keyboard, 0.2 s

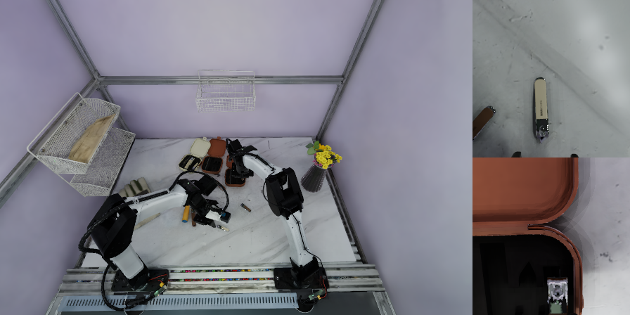R 32 840 569, 2 96 27, 100 -1 -5, 11. L -89 824 319, 40 90 -18, -40 0 -92, 31. Camera 883, 0 78 63, 100 0 0

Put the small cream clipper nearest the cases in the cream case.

R> d1 f2 x11 L> d6 f8 s2
